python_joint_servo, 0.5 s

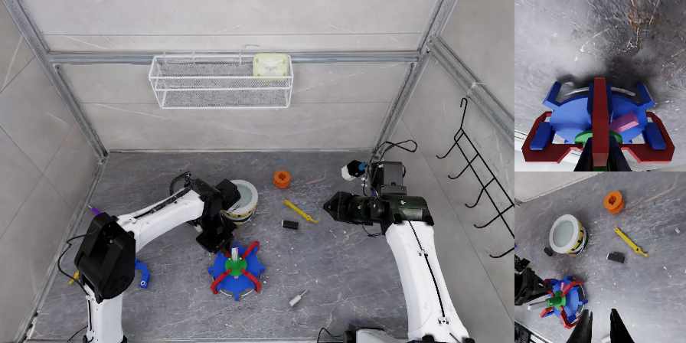R joints -4 69 71 -57 -28 7, 299 -252 250, 53 42 -74, 9 -89 -45, 18. L joints -40 114 91 -68 14 -87, 264 37 81, -17 -18 -97, 73 -68 0, 10. Camera -120 -51 885, 65 -1 -76, -2 -100 0
right.servo_j([-0.072, 1.203, 1.237, -0.998, -0.483, 0.117])
right.gripper.move(0.018)
left.servo_j([-0.692, 1.985, 1.588, -1.181, 0.242, -1.510])
left.gripper.move(0.010)

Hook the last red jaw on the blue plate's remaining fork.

left.servo_j([-0.684, 1.987, 1.566, -1.162, 0.254, -1.496])
left.gripper.move(0.000)
